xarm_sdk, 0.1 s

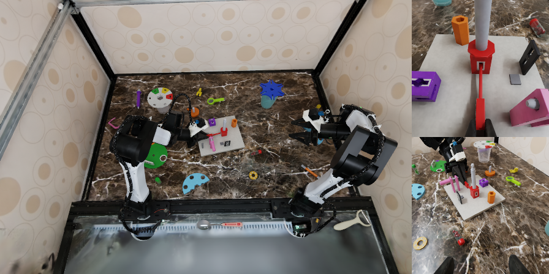R 274 -295 178, 33 86 -39, 93 -36 0, 57. L 331 56 30, 18 -85 -49, -98 -21 1, 8. Camera -150 43 923, 47 1 -88, -2 -100 -2
right.set_servo_cartesian([273.8, -295.1, 177.6, 179.8, -67.2, 69.1])
right.set_gripper_position(519)
left.set_servo_cartesian([330.7, 55.5, 29.8, 179.3, -60.8, -77.1])
left.set_gripper_position(76)

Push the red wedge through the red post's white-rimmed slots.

right.set_gripper_position(525)
left.set_servo_cartesian([335.3, 42.5, 34.6, 180.5, -61.4, -79.0])
left.set_gripper_position(0)
